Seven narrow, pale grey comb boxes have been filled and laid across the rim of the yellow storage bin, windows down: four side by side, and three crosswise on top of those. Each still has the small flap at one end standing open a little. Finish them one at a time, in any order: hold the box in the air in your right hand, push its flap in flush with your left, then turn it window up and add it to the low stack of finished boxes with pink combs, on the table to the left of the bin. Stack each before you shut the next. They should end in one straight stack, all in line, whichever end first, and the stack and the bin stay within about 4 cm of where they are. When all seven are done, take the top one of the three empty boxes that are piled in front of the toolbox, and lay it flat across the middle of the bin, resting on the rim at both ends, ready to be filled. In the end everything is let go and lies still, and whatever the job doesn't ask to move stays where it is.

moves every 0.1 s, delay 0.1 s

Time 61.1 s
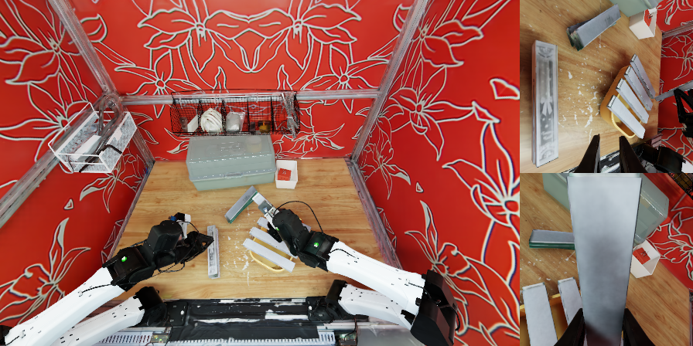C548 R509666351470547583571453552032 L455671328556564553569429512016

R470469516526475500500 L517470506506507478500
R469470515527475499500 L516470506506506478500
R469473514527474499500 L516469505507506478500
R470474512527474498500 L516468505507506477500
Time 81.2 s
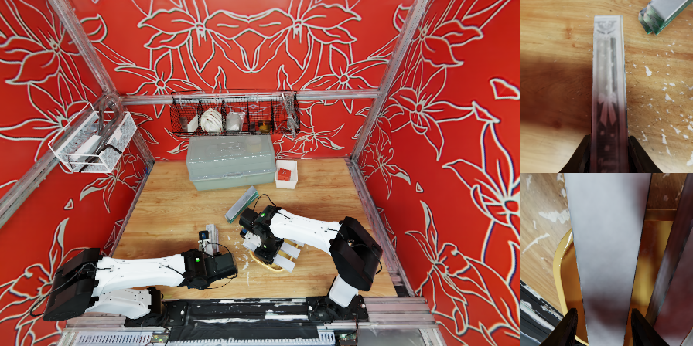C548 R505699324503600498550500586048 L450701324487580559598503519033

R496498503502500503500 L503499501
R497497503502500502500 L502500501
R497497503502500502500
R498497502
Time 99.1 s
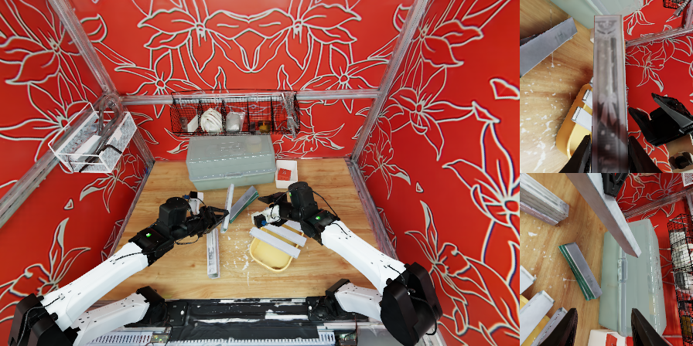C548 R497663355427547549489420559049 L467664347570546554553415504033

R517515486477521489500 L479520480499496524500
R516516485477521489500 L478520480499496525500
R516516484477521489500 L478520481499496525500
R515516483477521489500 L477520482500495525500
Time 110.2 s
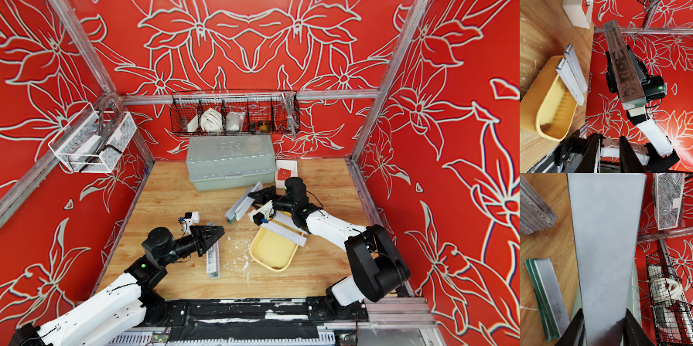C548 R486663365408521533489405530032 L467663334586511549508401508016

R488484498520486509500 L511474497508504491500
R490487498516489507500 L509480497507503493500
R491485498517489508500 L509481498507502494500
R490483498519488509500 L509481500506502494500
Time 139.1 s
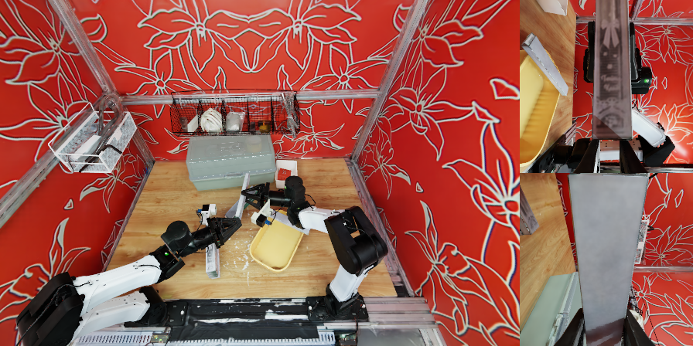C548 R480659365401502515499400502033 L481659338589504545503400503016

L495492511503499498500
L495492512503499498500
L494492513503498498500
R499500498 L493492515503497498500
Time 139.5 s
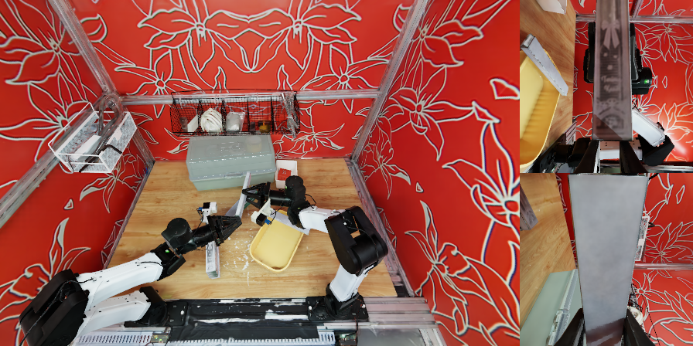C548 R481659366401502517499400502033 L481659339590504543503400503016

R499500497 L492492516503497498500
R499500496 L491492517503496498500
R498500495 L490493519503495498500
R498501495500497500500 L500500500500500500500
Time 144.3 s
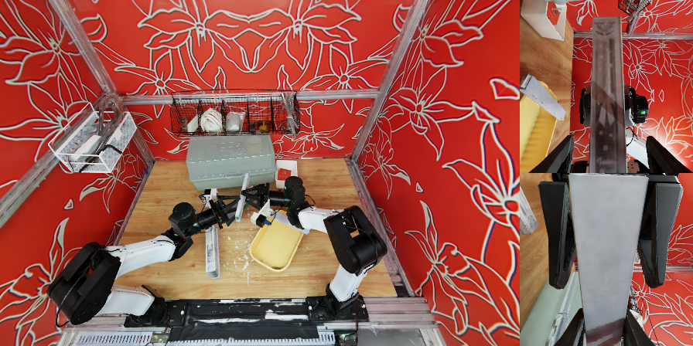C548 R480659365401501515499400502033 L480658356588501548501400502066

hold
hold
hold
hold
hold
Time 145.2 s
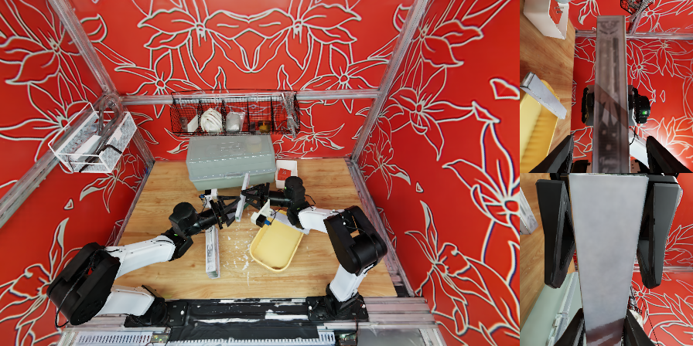C548 R480659365401501515499400502033 L480659356588503548501400503066

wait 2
L499499500501500499494
L499499500501500499494
L499499500501500499488
L499499500501500500488
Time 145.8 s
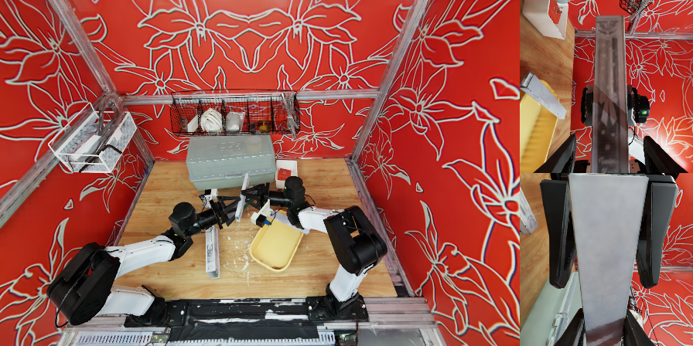C548 R480659365401501515499400502033 L480659356588502548501400503059

L500500500500500500488
L500501500500500500488
L500501500500500500488
L500501500500500500488
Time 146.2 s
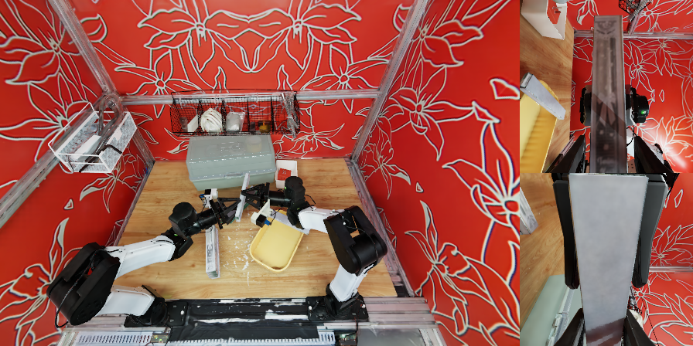C548 R480659365401501515499400502033 L480658356588502548501400502040

L500501500500500500488
L500501500500500500488
R500502500 L500501500500500500488
R500502500 L500502499500500500494
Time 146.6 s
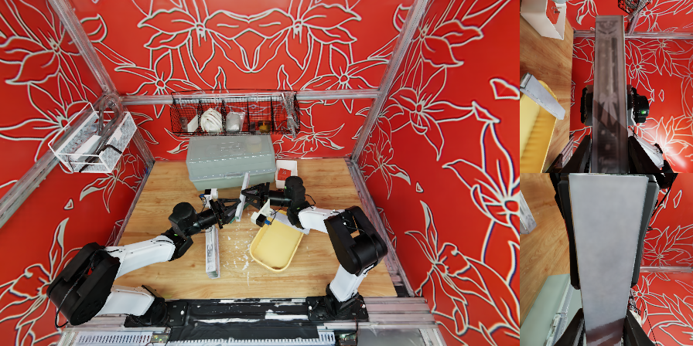C548 R480658365401501515499400501033 L480658356588501548501400502032

R500502500 L500501500500500500494
R500502500499500500517 L500501500500500500494
R500502500499500500517 L500501500500500500504
R500502500499500500512
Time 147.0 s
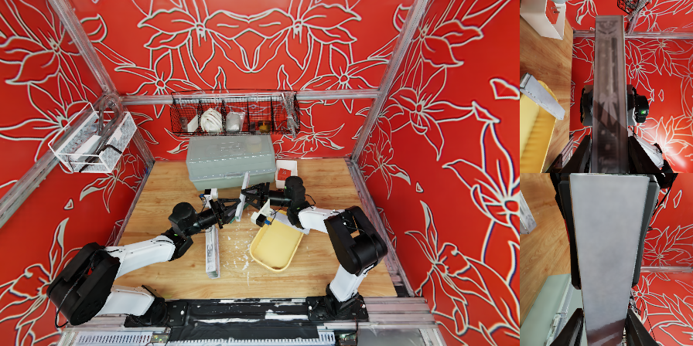C548 R480658365401501515499400501048 L480658356588501548500400501032

R500502500 L500503500
R500502500 L500504500
R500502500 L500504500
R507503499494505497500 L495505500499499506500
R514503499488510494500 L490505500498498512500
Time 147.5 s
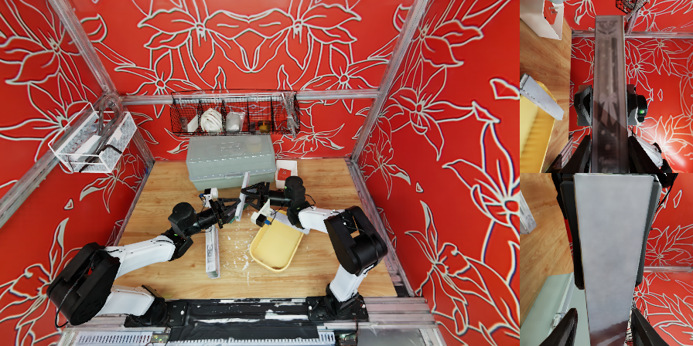C548 R480658365401501515499400502049 L480658356588501548500400501033

R521504498483515492500 L486505498499498517500
R524505498480518490500 L483500498501497519500
R525512500478519489500 L482505497500497521500
R525521501475520488500 L483511495498497523500
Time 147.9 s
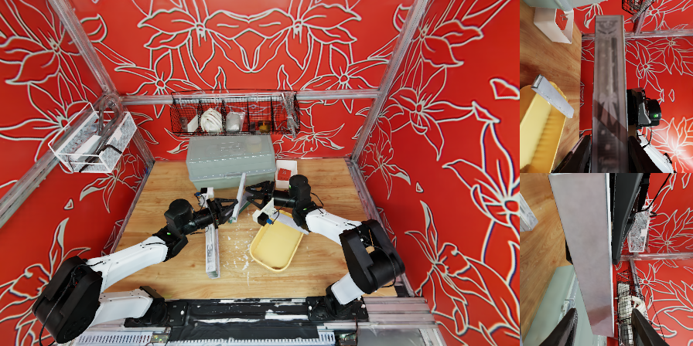C548 R486655364404508526495401512049 L477657354586511549512401501033

R525527500473520488500 L481514493498496524500
R526527499473520488500 L480513491498496524500
R526525498473520488500 L479513489499496524500
R526522498474520488500 L480513486499496523500
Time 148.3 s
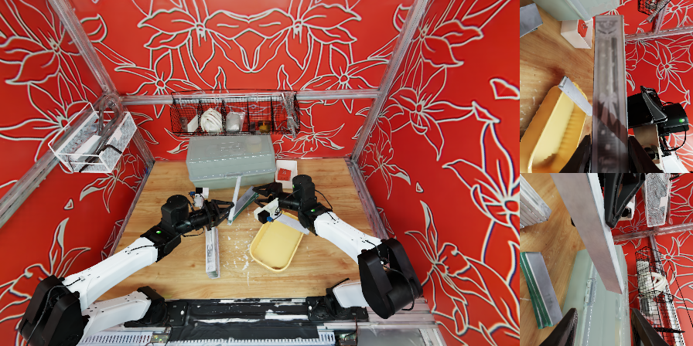C548 R492658363412524540490407534049 L472659352581528552531405502033

R526518499476520488500 L480513485499497523500
R526515499477520488500 L481512482499497523500
R525516497477519489500 L481511481499497524500
R525516496477519489500 L480510480500497524500
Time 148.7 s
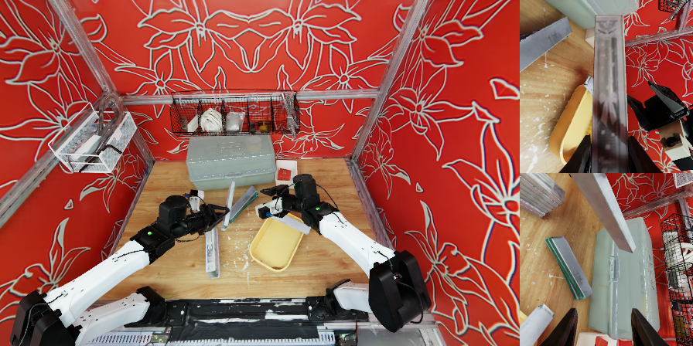C548 R499662364424543549489418556049 L468662348572544554549413505033

R525517495477519489500 L479511480500497524500
R525516494478520489500 L478512481500496523500
R524516494478520489500 L478512480500496523500
R523518493477519489500 L478511480500496523500
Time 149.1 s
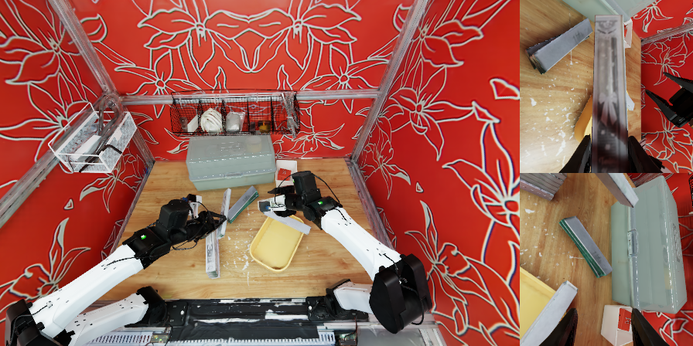C548 R507665364439560552494431572049 L464665342561557555565424506033

R521520493477519489500 L477510481500495523500
R519522491477518489500 L476509482501495523500
R518523490477518489500 L476510483501495524500
R518522490477518489500 L476510483501494524500
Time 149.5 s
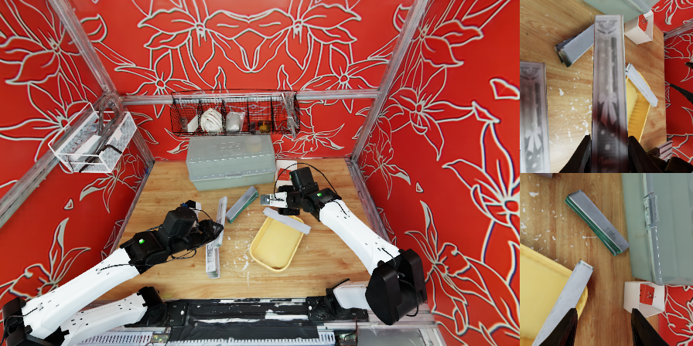C548 R513669364455575548503447585049 L461669336548568555579439507033

R517521491477518489500 L476510485501494523500
R516520490477518489500 L475511486500493523500
R515521489477518489500 L475513488500492524500
R514521488477518488500 L476512488501492524500
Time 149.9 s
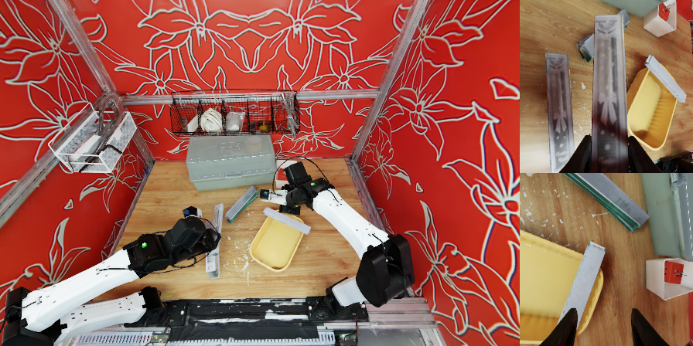C548 R517674364470587538516465592049 L458673330533576556589455507033

R513521487477518488500 L477511489501492523500
R512521487477518488500 L476510491502492523500
R511521486478518489500 L477509493502492523500
R510521486477518489500 L478509495502492523500
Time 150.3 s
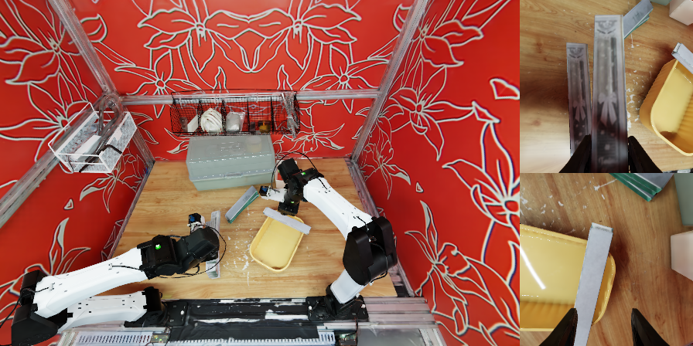C548 R521680364487597522533483593049 L456679325513582556597477511033

R508521486477518489500 L480509497503493523500
R506520486477518488500 L481509498503493523500
R505520485483512491500 L482507499503495517500
R505518485488507493500 L484504501503496511500
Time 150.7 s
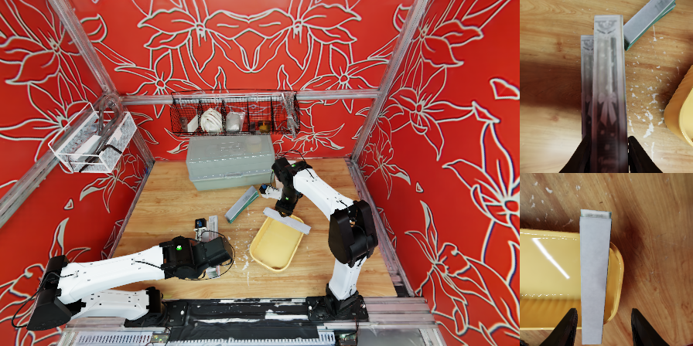C548 R521686364496600507546495588049 L454684324498583556599493514033

R504514485492502496500 L484501502503497507500
R503515486494500496500 L485503501503498507500
R503515487494499497500 L485504500502498507500
R502515489495499497500 L486504500502498506500
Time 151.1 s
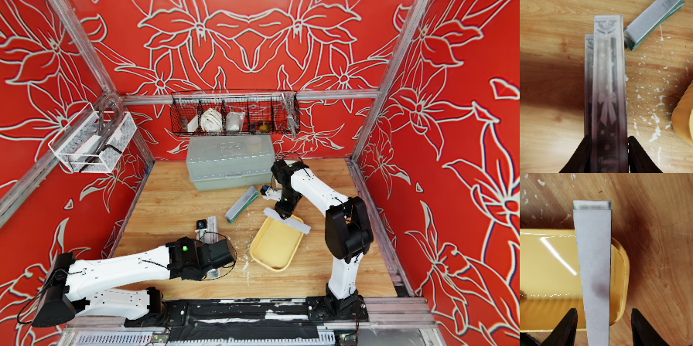C548 R522689363499600503551498586049 L454685324494582557599496516033

R500514491496498498500 L487504500502498506500
R500516491496498498500 L487505500502499506500
R501514491496498497500 L487504500502499506500
R500511491496498498500 L488502500502499506500
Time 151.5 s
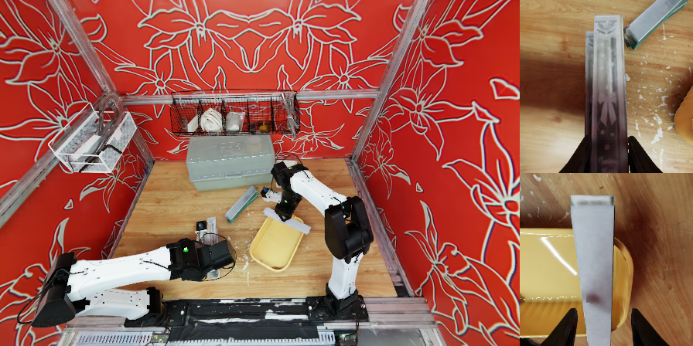C548 R523691363499600503551498586049 L453687324494582557599495517033

R500509491496498498500 L488500500502499506500
R501509491495498497500 L488499500502499507500
R501508490495498497500 L487499500502499507500
R501508490495498497500 L487499500502499507500
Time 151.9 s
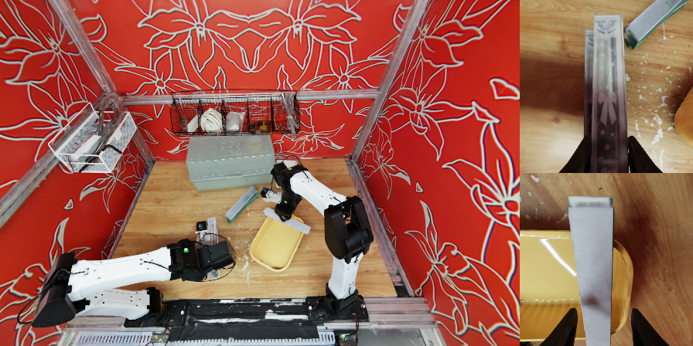C548 R522692363499600503551498586049 L453687325494582557598495517033

R501506490495498498500 L488500500501499506500
R502504492496499498500 L490500499500499505500
R502502494497499499500 L493501499500500504500
R501501496 L496501499
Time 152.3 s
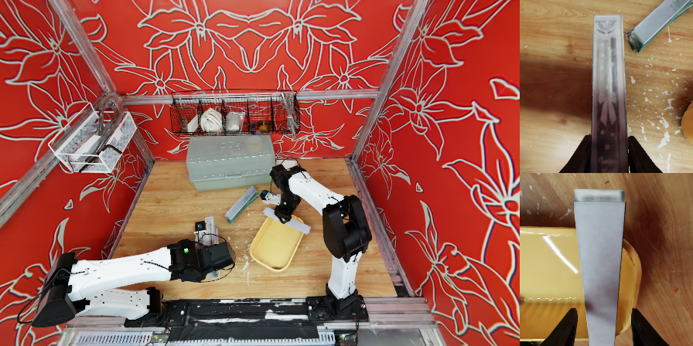C548 R522693361500600500550500586049 L451687325491581558598499517032

R501501498
hold
hold
hold
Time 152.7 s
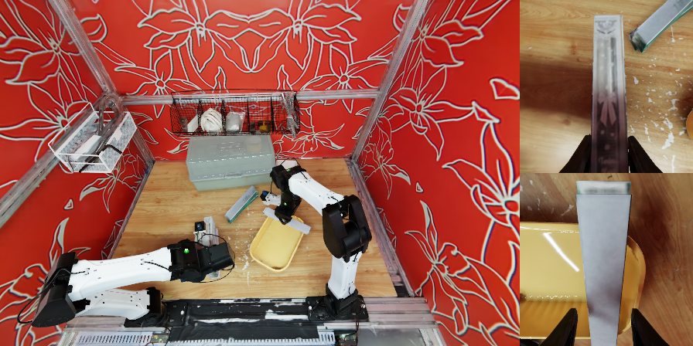C548 R523694360501600499550501587049 L450687325489580559598500517032

R501504499 L502504499
R502507499 L503507499
R502507500501501500500 L503508499
R500505504 L503506500
R499505506503501501500 L504504501
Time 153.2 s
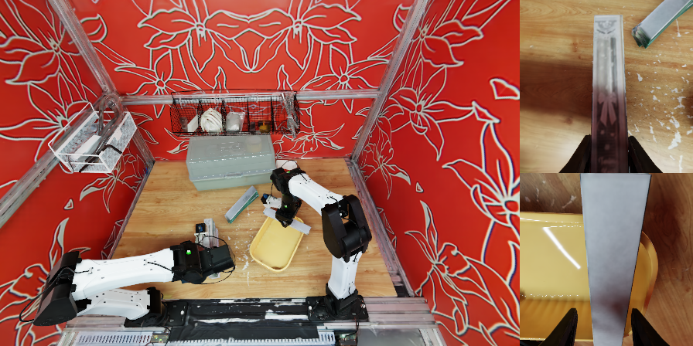C548 R524696359502600496550502587049 L450689324487581558599503517032

R499504506503501501500 L504502501501500497500
R499504505503501501500 L504502501
R500504504503501501500 L504501501
R500503505503501501500 L504500502
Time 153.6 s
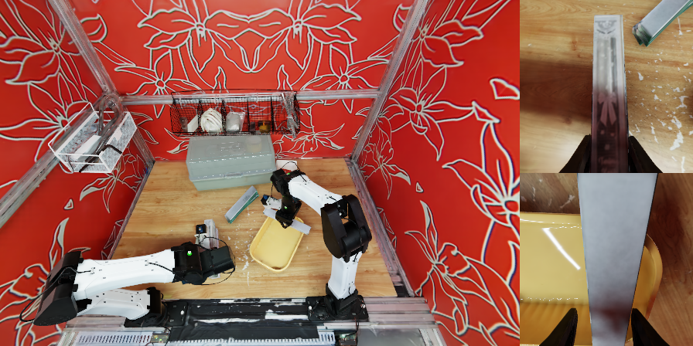C548 R524698358502600496550502587049 L450690324488581558599503517033

R499500505503501501500 L504499502
R498498507503501502500 L504499502
R499498506503501501500 L503499501
R499497506503501501500 L503499501
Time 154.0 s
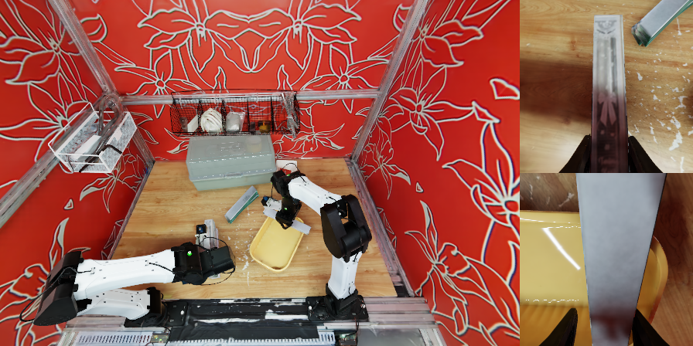C548 R524699358502600496550502587049 L450690324488581558599502517033

R499497506503501501500 L502499501
R499497505503501501500 L502499501
R500498504
R500498503
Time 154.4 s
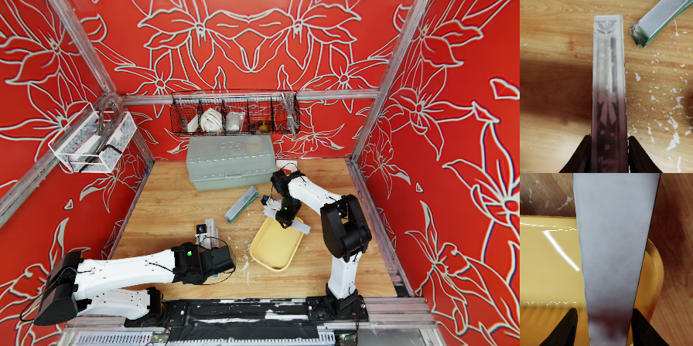C548 R523699359502600498550501587049 L451690324489580558599501517033

R501498502
R501498500
R501498500
R501498499
R500498500
R500498500
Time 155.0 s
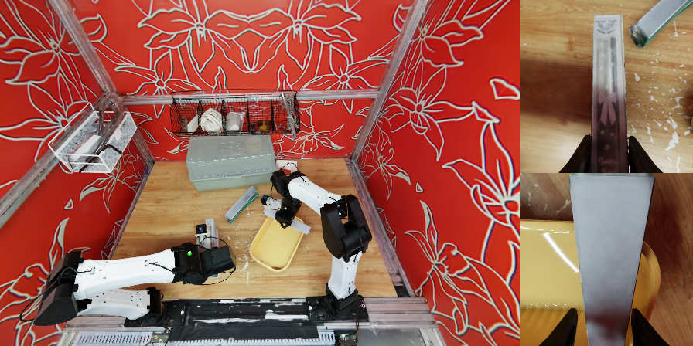C548 R523699359501600499550501587049 L451690324489580558599501517033

R500498500
hold
hold
hold
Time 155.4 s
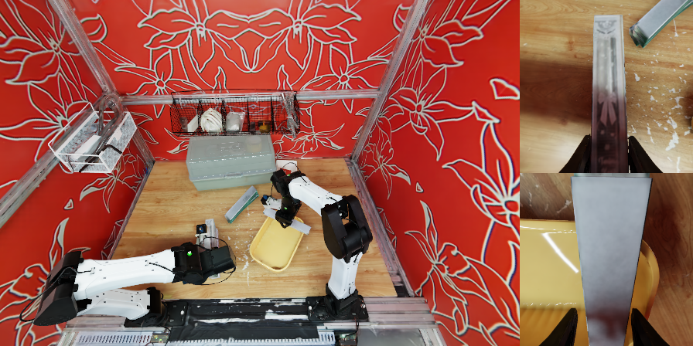C548 R523699359501600499550500587049 L451690324489580558599501517033

hold
hold
R500500500499500500494 L500500500500500500540
R500500500499500500494 L500500500500500500540
R500500500500500500488 L500500500500500500524
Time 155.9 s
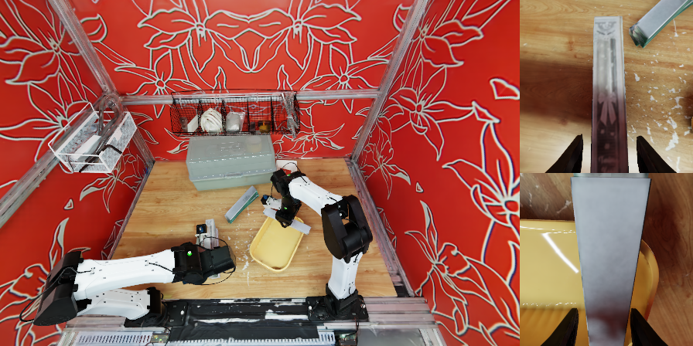C548 R523699359501600499550500587045 L451690324489580558599501517059

R500500500500500500488
R500500500500500500488
R500500500500500500488
R500500500500500500488
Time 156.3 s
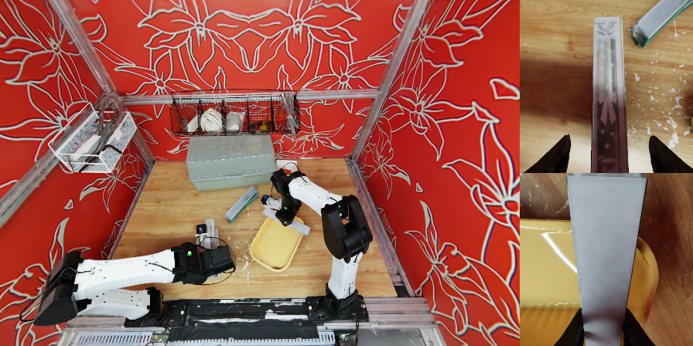C548 R523699359501600499550500587033 L451690324489580558599501517072

R500500500500500500494
R500500500500500500494
R500500500500500500494
R500500500500500500504
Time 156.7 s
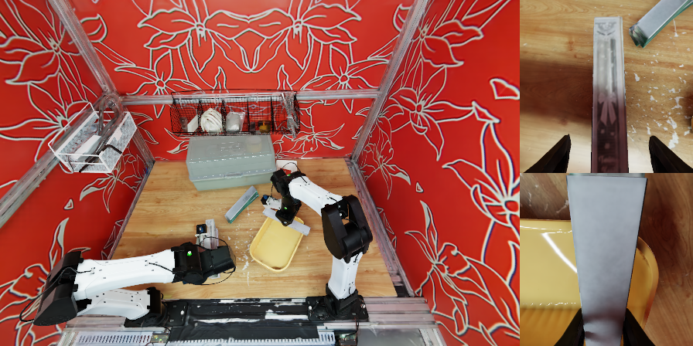C548 R523699359501600499550500587032 L451690324490580559599501517072

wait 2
R500497500 L500496500
R500494500 L500492500
R500486500 L500483500
R500478500 L501474500
R498472502506495503500 L502471500500501493500
R498469502512489506500 L501474500500502487500
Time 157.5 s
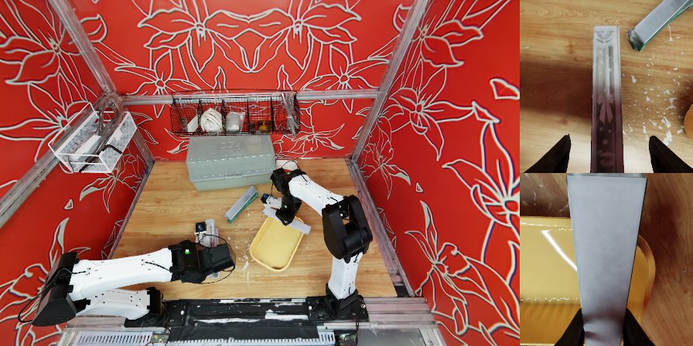C548 R523696359501600499550500587032 L452686324491580559599498517072

R497469501516484508500 L501478499499503483500
R495473501518481509500 L503481500498504482500
R490478504519480509500 L507487500497506482500
R486480507519479510500 L510489500497507482500
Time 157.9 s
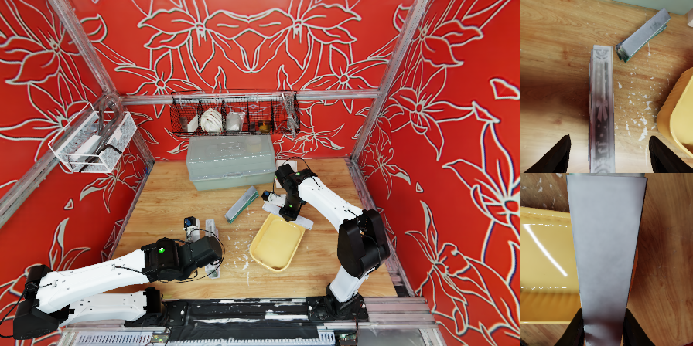C548 R524684358492598516538488592032 L450676325508579561596478516072

R482480510520479510500 L513489500497508481494
R479479511521478511500 L516487500497508479494
R477480511521478511500 L518487501498508478488
R474479510522478511500 L520486501498509478488
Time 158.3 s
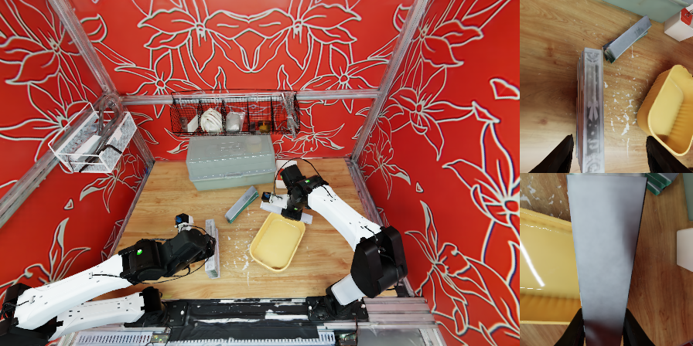C548 R522679359482594529525476594032 L451672326522577560592462514064

R472479511522478512500 L521485502499509477488
R470478510523477512500 L523483503500509476488
R468478511523477512500 L524483503500510476488
R467477511524477512500 L525482503501510475488
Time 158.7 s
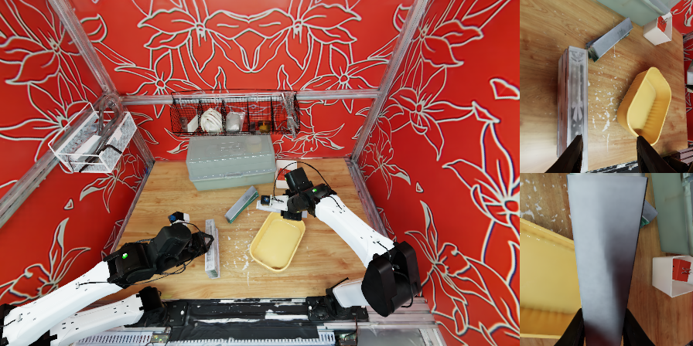C548 R517674359468585541511461591032 L453669327539571559582444512046

R466477511524477513500 L525481503501510475488
R465477511525477513500 L526479503502511474488
R465476510525477513500 L526477503503511474488
R464475510526477513500 L526476504503510473488
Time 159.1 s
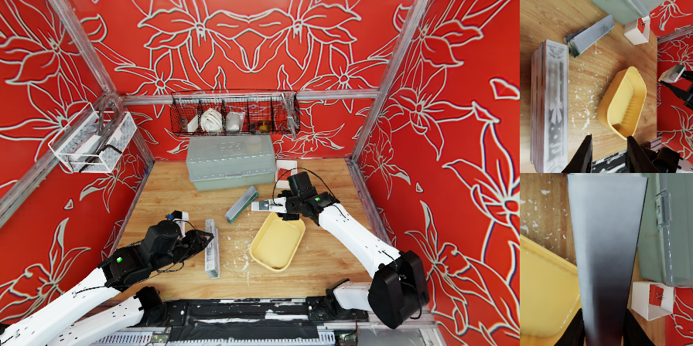C548 R511671361452574547499446584032 L455667328555561557569429510028

R464474509527477514500 L526476503503510472490
R464473508527477514500 L525475504503510472495
R464473507527477514500 L524474503504510472500
R464471507528477514500 L523472503505510471500
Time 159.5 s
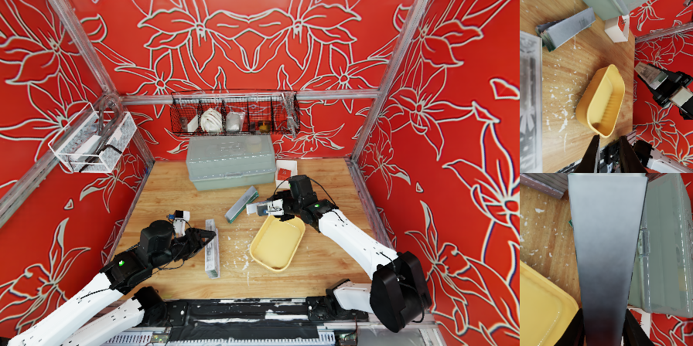C548 R504669362436559549491431572032 L459665330568548555553416508016

R465473507528477514500 L522471502505509471500
R466477506527477514500 L521470502505509470500
R468480505527477514500 L520469501506509470500
R469480504527477514500 L518469502507509470500
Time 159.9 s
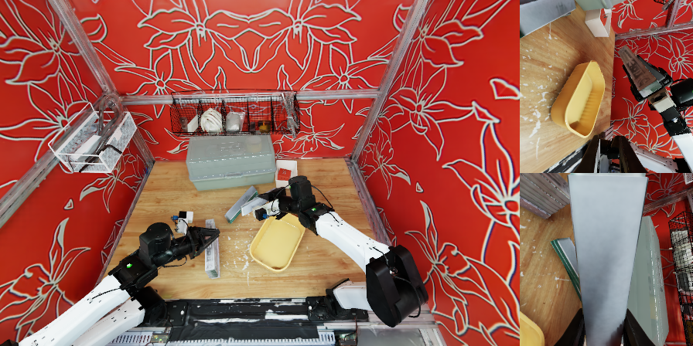C548 R495665363422542546487417554032 L463664331579532552533406507016

R471479503528477514500 L517469501507509471500
R473478502528478513500 L515469500507508472500
R481481500523483511500 L512468498508507477500
R485482499521485510500 L511468498509506483500
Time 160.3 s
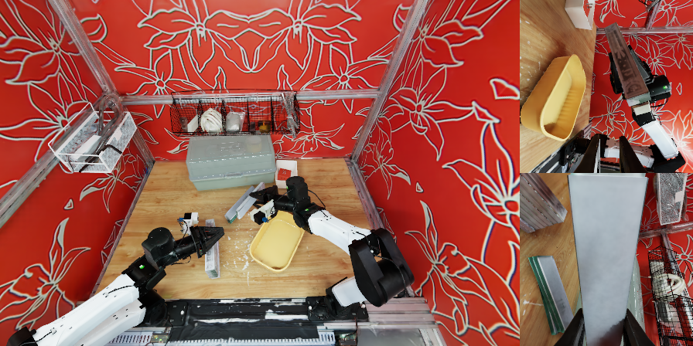C548 R487663365409524534488406533032 L467664333586513550510401508016

R487485499520486509500 L512469499509506488500
R488489499519487509500 L513474498508505491500
R490491499515490507500 L511479498507505493500
R491490499516489507500 L511479497507504494500
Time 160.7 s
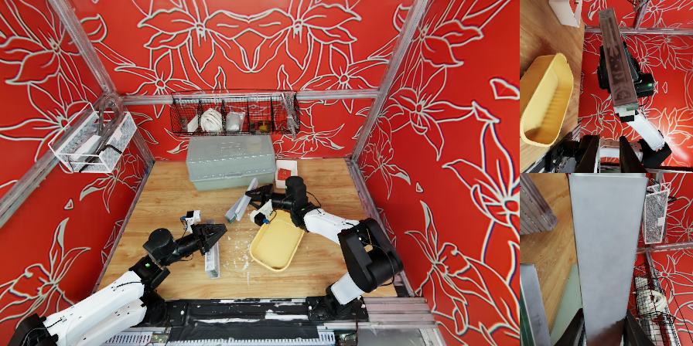C548 R484662365405515527491403522032 L469661334587507549505400506016

R491490499517488508500 L510480499507504495500
R490492500518487508500 L512480500507503495500
R492490500516490507500 L510480501506503495500
R495485500514493506500 L508477500507503495500
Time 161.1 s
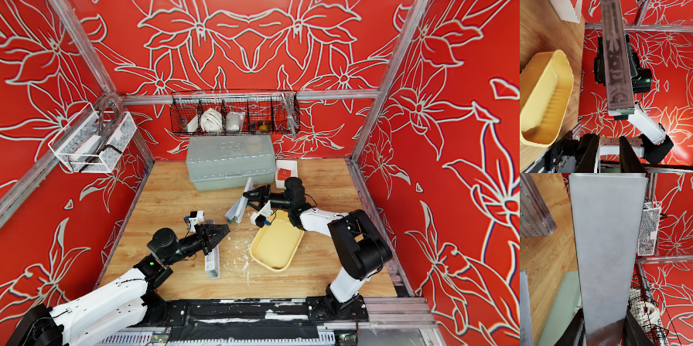C548 R481663365402507518495401512032 L471663334588508548505400507016

R497483500512496505500 L505474499508502494500
R498486502510497504500 L505474499508502494500
R498490502508498503500 L505476498507503495500
R499492503507499503500 L504477498507503495500
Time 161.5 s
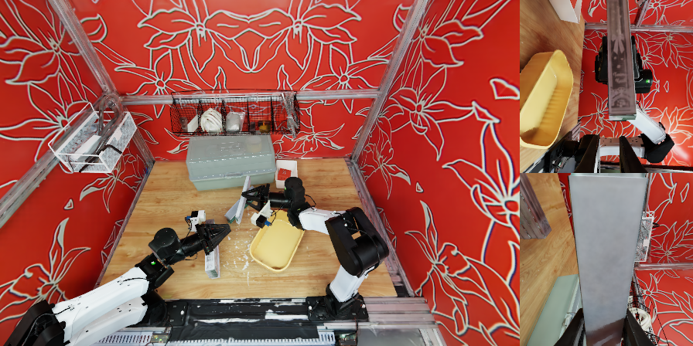C548 R480661364401504515497400507032 L472662335587506548504400506016

R499494503505500502500 L504480498506503496500
R500497502503500501500 L503487498504502497500
R500498501 L502495497502502499500
L502499498
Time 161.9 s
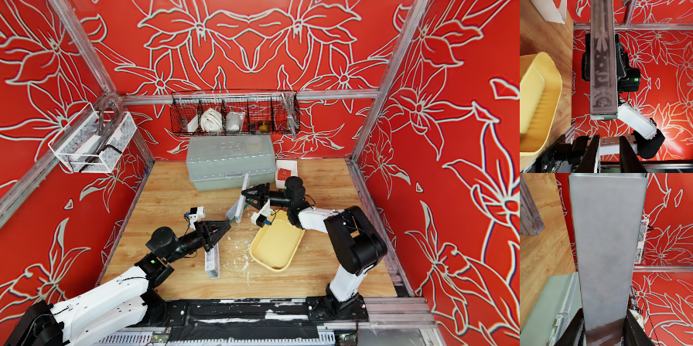C548 R480659364401501515499400502032 L472657335588500548500400500016

L501501498
L501502499
L500502500
hold
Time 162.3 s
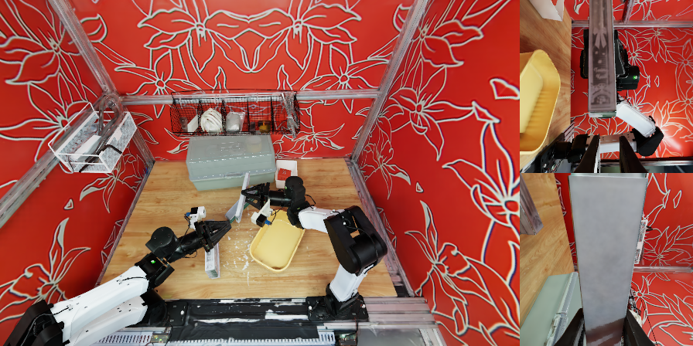C548 R480659365401501514499400501032 L473656334588500547500400500016

hold
hold
L500502501
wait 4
L502501502
L505501503
